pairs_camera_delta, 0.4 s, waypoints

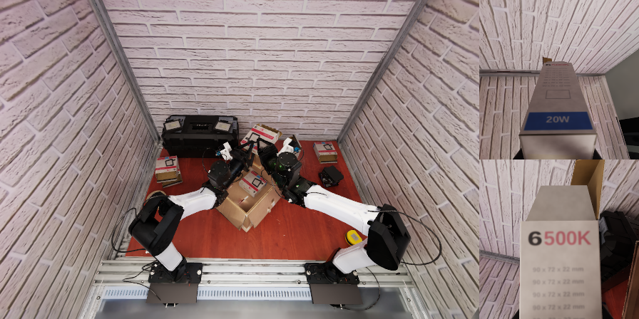R 85 -59 759, -35 -72 60, 27 53 80, 42. L 50 -51 763, 62 -74 27, -25 -51 -82, 37. Camera 893, 2 -63 -78

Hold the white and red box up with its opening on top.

R: position x=+0 y=-1 z=-1 rotation rx=+0.1 ry=-0.1 rz=+0.0 grip=-7 | L: rotation rx=+0.0 ry=+0.0 rz=-0.1 grip=+24
